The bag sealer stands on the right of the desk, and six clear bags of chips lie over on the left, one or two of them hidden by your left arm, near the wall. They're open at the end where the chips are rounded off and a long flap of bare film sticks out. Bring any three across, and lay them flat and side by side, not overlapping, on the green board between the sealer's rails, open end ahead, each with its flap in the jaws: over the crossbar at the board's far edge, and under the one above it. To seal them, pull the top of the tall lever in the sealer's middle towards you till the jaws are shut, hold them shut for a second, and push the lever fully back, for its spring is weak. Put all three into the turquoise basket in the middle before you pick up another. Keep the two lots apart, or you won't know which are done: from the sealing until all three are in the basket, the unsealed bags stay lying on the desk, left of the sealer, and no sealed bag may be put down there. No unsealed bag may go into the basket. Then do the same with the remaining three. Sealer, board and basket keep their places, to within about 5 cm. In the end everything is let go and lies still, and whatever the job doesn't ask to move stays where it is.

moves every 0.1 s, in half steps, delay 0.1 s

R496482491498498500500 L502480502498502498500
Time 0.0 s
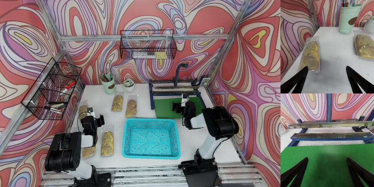C549 R570703401493537593600505505092 L414703373475541588597508524093

R492464481496498499500 L507460503493504497500
R474444473487492497500 L516436507487508495500
R459436470481488496500 L525418513482512492500
R438448466468484493500 L538430504467518491500
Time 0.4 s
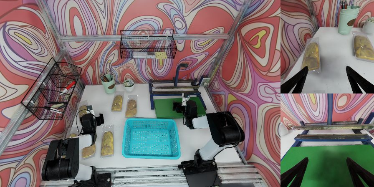C549 R568696398491539592600506507092 L414696374476543587597508522093

R431464466457482489500 L549454489452522488500
R432478451450482484500 L555472472444526487500
R440484439447482481500 L556474457440526488500
R448482427446482479500 L555468443441528490500
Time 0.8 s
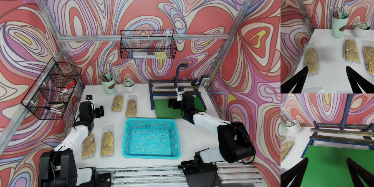C549 R555685395482551584598504518092 L420683377486556582599506512093

R454474420450484478500 L556460437443530492500
R459468415454484477500 L554454429445532493500
R464466410456484477500 L555454423446532495500
R485480432468490482500 L546472427451528498500
